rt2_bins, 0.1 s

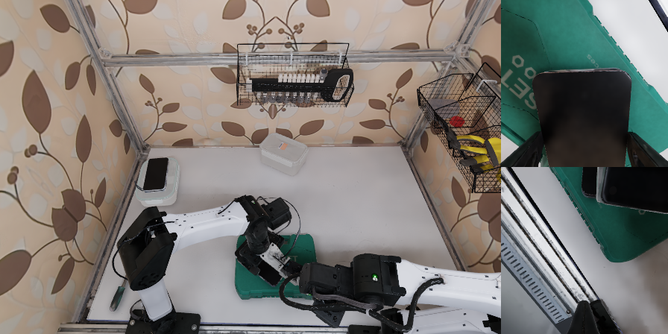R 42 -107 149, 13 22 -97, 86 -50 0, 0. L 168 30 83, -7 -15 -99, -78 62 -3, 77. Camera -176 18 893, 66 7 -75, 7 -100 -4

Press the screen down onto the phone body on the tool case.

0 128 128 128 128 128 128 255 128 128 128 128 128 128 102
